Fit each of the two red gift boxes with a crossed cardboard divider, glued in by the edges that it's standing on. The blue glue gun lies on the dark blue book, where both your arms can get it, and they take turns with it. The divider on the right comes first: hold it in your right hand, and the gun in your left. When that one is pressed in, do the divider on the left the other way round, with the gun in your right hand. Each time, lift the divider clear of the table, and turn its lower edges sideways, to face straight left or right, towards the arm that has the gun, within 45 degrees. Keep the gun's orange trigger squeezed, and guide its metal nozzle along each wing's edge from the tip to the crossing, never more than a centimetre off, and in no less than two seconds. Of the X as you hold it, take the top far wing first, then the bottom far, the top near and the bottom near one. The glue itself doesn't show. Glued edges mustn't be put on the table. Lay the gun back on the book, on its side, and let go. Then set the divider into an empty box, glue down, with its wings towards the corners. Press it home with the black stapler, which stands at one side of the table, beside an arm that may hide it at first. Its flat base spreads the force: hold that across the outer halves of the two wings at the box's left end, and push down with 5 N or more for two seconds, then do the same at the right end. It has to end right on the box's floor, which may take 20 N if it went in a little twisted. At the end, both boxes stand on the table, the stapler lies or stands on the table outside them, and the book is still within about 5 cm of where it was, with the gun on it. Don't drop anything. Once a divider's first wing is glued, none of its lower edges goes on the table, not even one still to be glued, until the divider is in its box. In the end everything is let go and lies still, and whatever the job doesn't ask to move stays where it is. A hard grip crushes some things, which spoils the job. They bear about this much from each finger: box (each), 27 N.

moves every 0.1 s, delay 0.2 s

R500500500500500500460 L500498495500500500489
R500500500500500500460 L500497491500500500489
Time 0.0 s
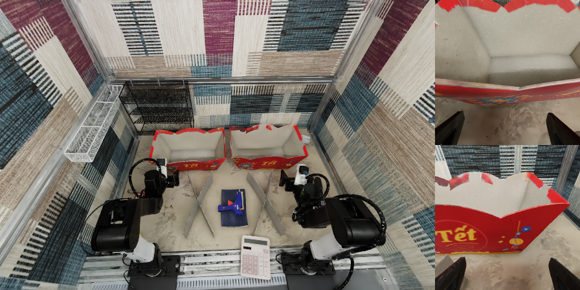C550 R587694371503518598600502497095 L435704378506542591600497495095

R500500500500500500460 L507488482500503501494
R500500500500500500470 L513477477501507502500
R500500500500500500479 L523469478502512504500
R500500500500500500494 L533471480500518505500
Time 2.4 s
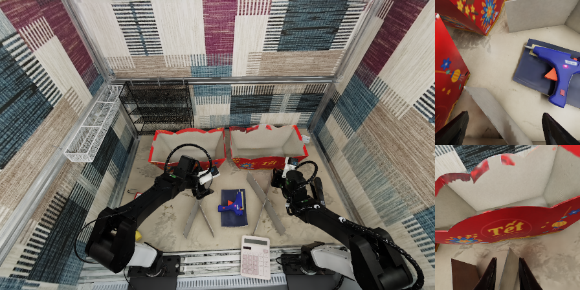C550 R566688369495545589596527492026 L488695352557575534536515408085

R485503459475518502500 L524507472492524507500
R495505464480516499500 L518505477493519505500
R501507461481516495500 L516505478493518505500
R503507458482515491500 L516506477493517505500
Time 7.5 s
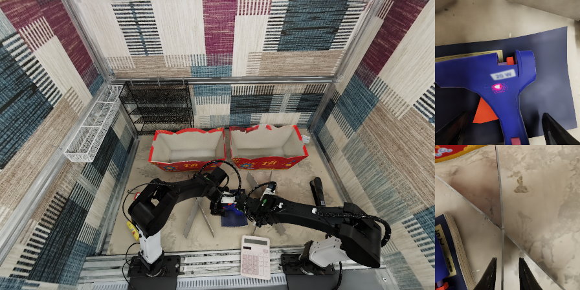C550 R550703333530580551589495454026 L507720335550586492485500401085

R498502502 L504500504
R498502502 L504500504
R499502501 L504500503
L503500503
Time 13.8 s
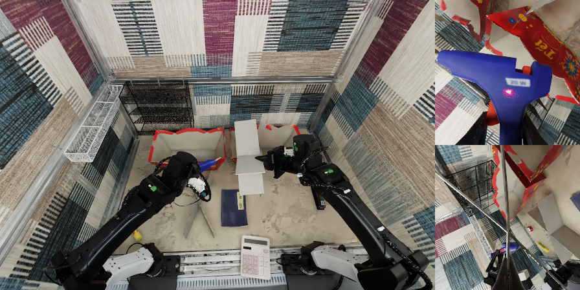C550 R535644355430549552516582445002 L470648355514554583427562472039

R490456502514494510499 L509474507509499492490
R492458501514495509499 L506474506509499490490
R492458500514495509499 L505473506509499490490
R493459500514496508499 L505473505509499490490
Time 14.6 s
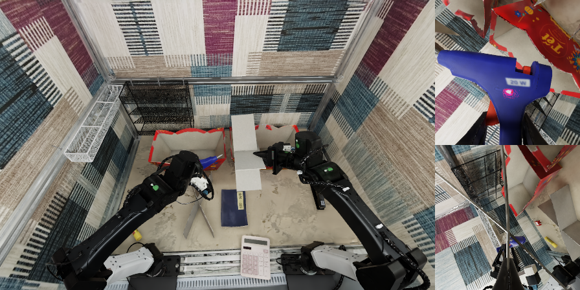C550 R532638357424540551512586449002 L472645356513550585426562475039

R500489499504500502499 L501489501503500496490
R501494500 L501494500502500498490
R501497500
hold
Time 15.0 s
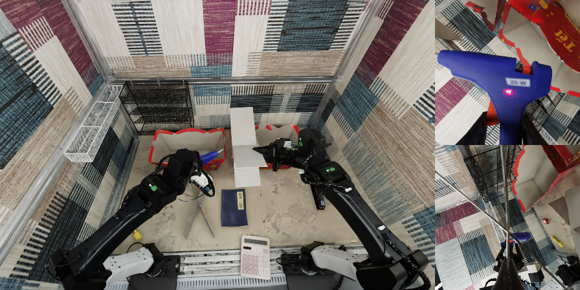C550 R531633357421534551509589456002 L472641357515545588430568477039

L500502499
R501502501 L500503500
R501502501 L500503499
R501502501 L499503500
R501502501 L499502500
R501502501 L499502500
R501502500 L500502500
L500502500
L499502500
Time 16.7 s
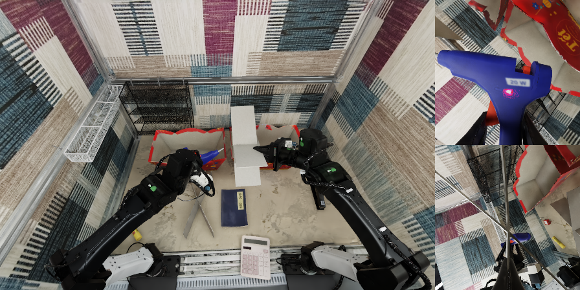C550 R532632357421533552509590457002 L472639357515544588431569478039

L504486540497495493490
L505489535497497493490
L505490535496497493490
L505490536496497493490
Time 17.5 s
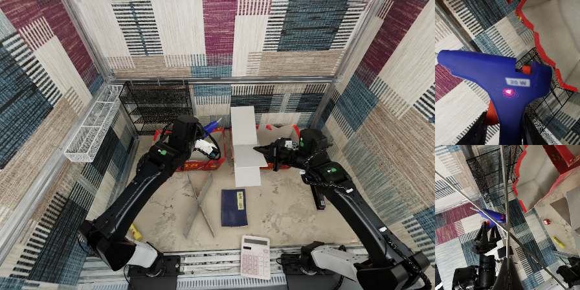C550 R532632357421533552509590456002 L473627381508543590443576469039

L513498530496500494490
L517502526496502494490
L517504521497502495490
L514505517497502496490
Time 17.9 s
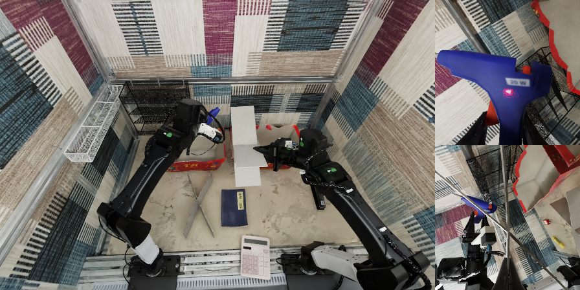C550 R532632357421533552509590456002 L475622392508542590449580468039

L509509507497502498490
L507508500497502500490
L507510492498503502490
L508512486498504504490
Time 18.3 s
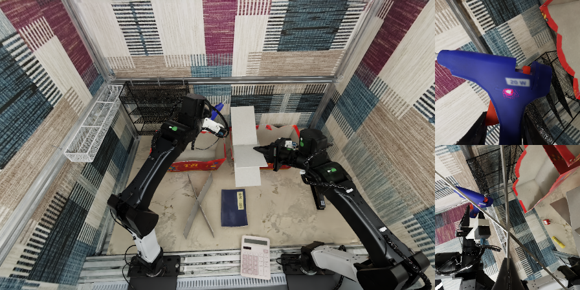C550 R532632357421533552509590456002 L478622396510542590451581468039

L507512484498503505490
L505502485501503504490
L501493490503501502490
L498492494503501501490
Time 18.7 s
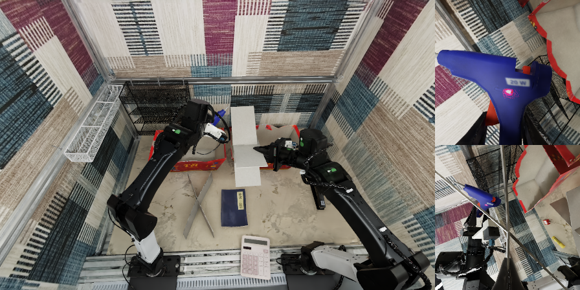C550 R532632357421533552509590456002 L481628394510546588447577466039

L498492497503500500490
L499495498
L499495498
L499495498
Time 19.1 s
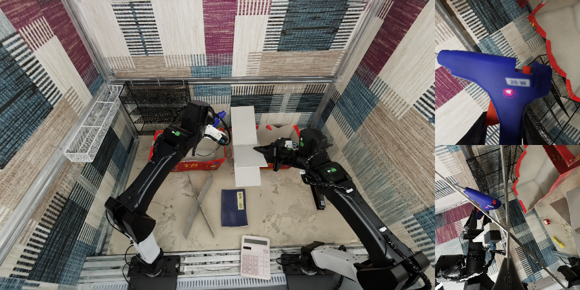C550 R532632357421533552509590456002 L481627392510546588446577466039

L499496497
L500497495
L500500493501501501490
L501503491
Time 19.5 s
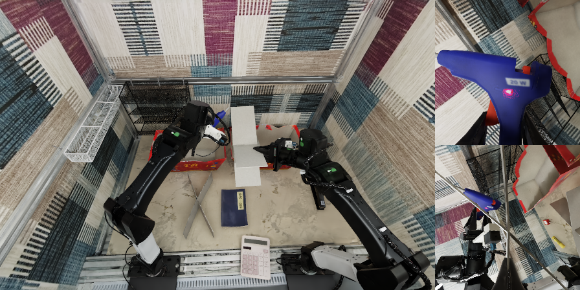C550 R532632357421533552509590456002 L480626392510545589446577467039

L500506489499502502490
L500507488499502503490
L500508487499502503490
L501508487499502503490
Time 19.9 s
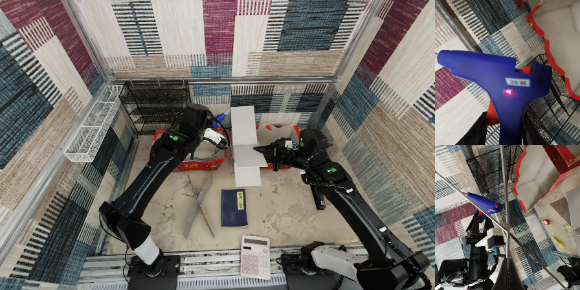C550 R532632357421533552509590456002 L480627388511545589444577468039

L501508487499502503490
L500508488499502503490
L500509488499502503490
L500510487499501503490
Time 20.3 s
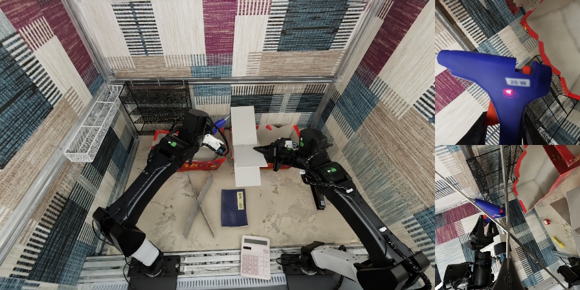C550 R532632357421533552509590456002 L480629384512546588442575469039

L500510487499501503490
L501510488499502503490
L500509488499502503490
L500510488500502503490
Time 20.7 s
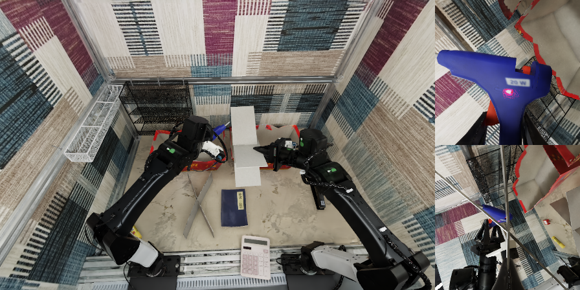C550 R532632357421533552509590456002 L480631378513546588439573470039

L501510488500502503490
L501510488500502503490
L501509489499502503490
L501510489499502503490
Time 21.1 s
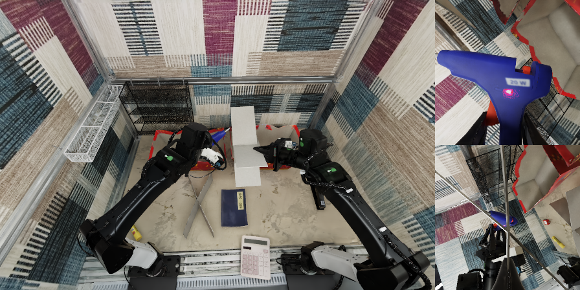C550 R532632357421533552509590456002 L480633374514547587436572472039

L501511489499502503490
L501512488499502504490
L501512489499502504490
L501512489500502504490
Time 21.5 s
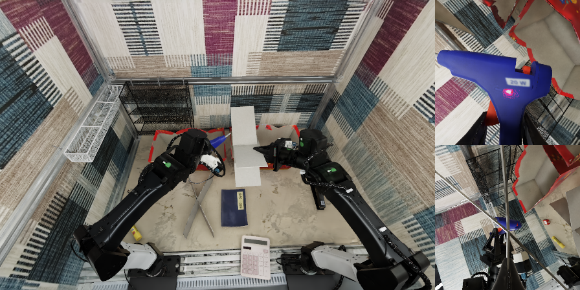C550 R532632357421533552509589456002 L480635369515547587434570474039

L500511490500502503490
L500510491500502503490
L501508494
L502506495
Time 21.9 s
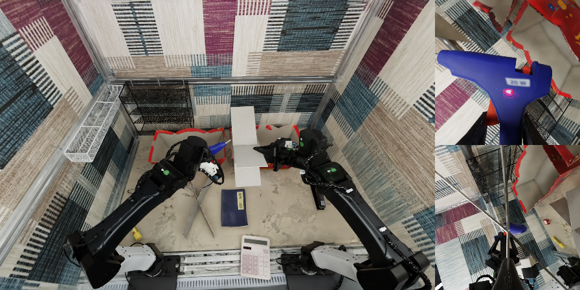C550 R532632357421533552509589456002 L480638365517546587432569476039

L502507494499501502490
L502507495
L501507496499501502490
L500507497
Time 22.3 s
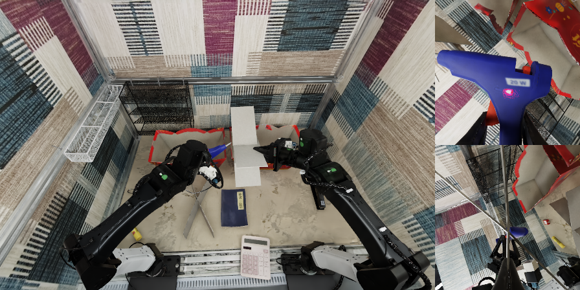C550 R532632357421533552509589456002 L480638362518545587431569478039

L500508499
L501507500
L502507501
L502507501
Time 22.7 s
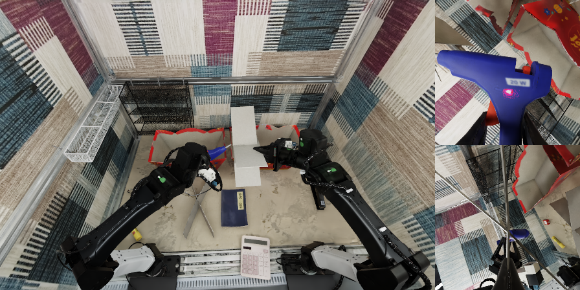C550 R532632357421533552509589456002 L480638361519545587431569479039

L502507502
L501507502
L501507502
L501507502
L501506502
L501506502
L501505501
L501504501
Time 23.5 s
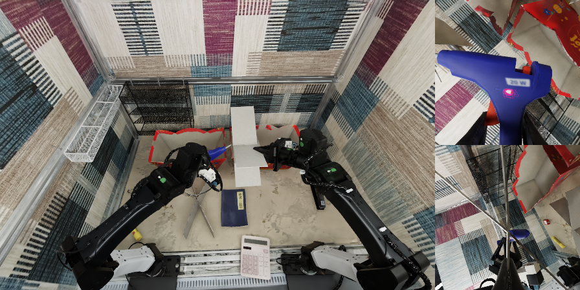C550 R532632357421533552509589456002 L480638361518545587430569479039

L500502500
hold
hold
hold
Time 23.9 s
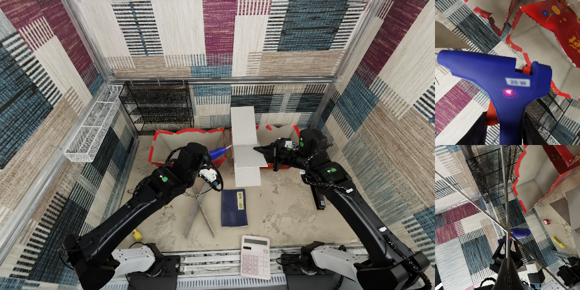C550 R532632357421533552509589456002 L480639361518546587430568479039

L496502500
L492503501499498501490
L483507507498495500490
L475509513496492500490
L479513525494491499490
L491517533492493498490
L502515534491495496490
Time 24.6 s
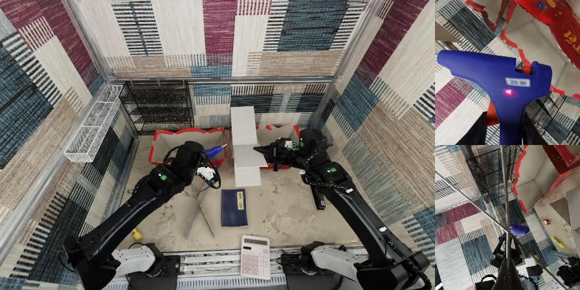C550 R532632357421533552509589456002 L475641364512548587430567473039

L506509536492496494490
L506502536493496492490
L505500535494496492490
L507505536493496493490
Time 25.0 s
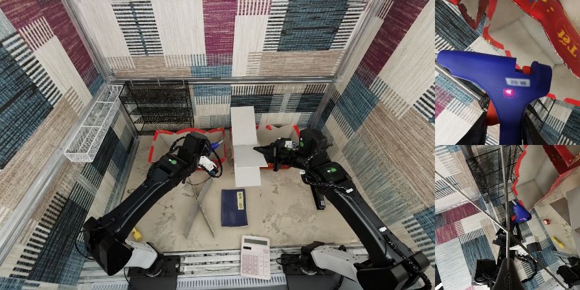C550 R532632357421533552509589456002 L473650376504557582432562461039

L509509535492496493490
L509508531492496493490
L513506528494498493490
L516504524495499493490
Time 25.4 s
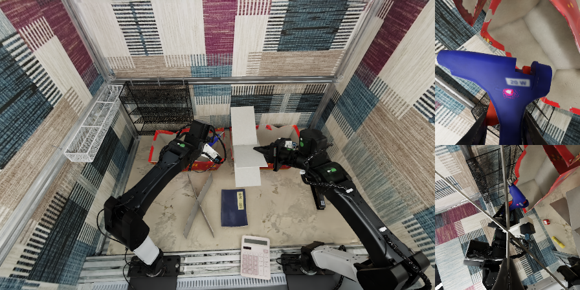C550 R532632357421533552509589456002 L476653389501562579436561453039

L516501518497500494490
L513500512497501494490
L507497502498501496490
L505492495500502497490
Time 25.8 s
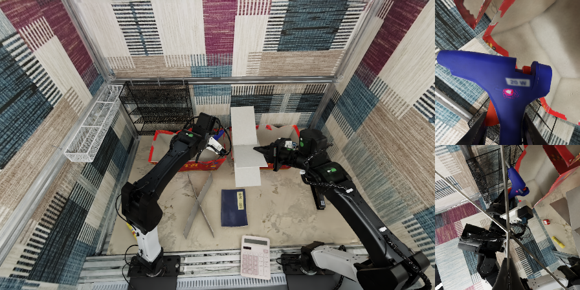C550 R532632357421533552509589456002 L480656397502565576439561449039

L505487488502503498490
L506483482504504500490
L505482481504504500490
L504476483506504500490
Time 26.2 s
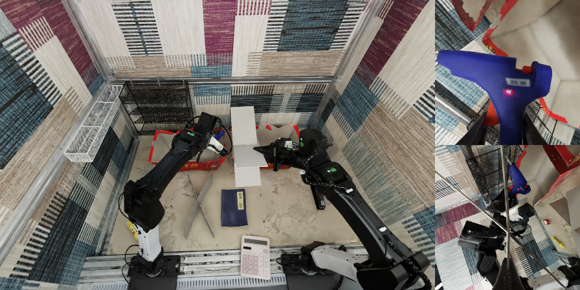C550 R532632357421533552509589456002 L481658397502566575439560449039

L500474490507502499490
L497477494506501498490
L497481496505500498490
L498483496504501498490
